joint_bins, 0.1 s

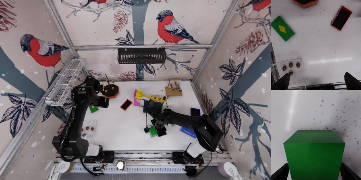R joints 44 92 53 -50 -4 -67, 182 -112 38, -3 7 -100, 94 35 0, 84. L joints -1 82 89 -82 2 5, 286 292 247, 28 -3 -96, -10 -99 0, 90. Camera -121 34 899, 64 2 -77, 1 -100 -2

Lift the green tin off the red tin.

128 128 128 128 128 128 149 128 128 128 128 128 128 255
